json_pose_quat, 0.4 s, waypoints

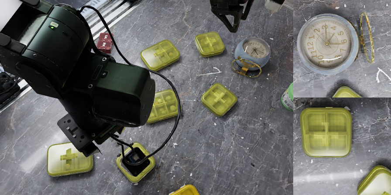R 331 -164 123, 14 -1 -99, -9 -100 0, 49. L 352 252 121, 45 3 -89, 8 -100 0, 49. Camera 484 -221 569, -31 34 -89, 74 67 0
{"right": {"position": [0.331, -0.164, 0.123], "rotation": [0.002, 0.996, -0.047, 0.070], "gripper": 0.049}, "left": {"position": [0.352, 0.252, 0.121], "rotation": [0.008, -0.972, -0.040, -0.233], "gripper": 0.049}}

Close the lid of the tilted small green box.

{"done": true}
